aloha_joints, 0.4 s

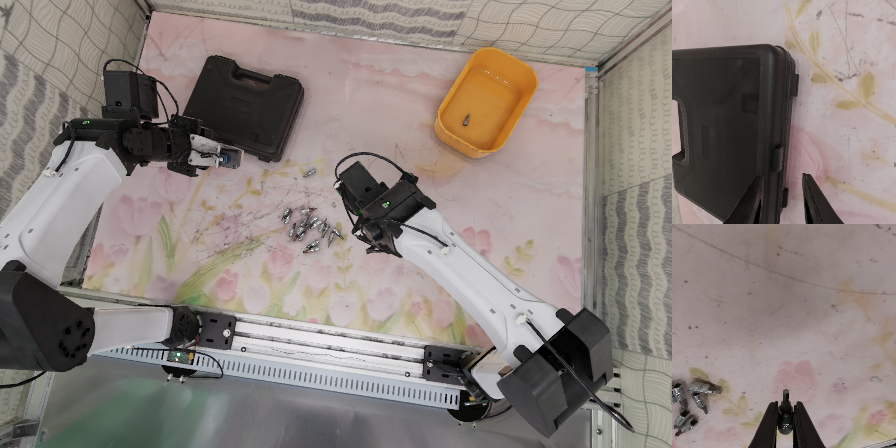R joints 46 106 81 -66 6 65, 243 -77 75, 4 -9 -100, -33 -94 7, 10. L joints 6 93 67 -42 20 101, 370 283 107, 37 -33 -87, -90 8 -42, 30. Camera 140 3 738, 17 2 -99, 14 -99 0
[0.096, 1.622, 1.172, -0.740, 0.356, 1.764, 0.33, 0.806, 1.849, 1.416, -1.160, 0.103, 1.137, 0.11]

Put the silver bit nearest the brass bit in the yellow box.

[0.096, 1.622, 1.172, -0.740, 0.356, 1.764, 0.34, 0.680, 1.877, 1.538, -1.198, 0.174, 0.822, 0.00]
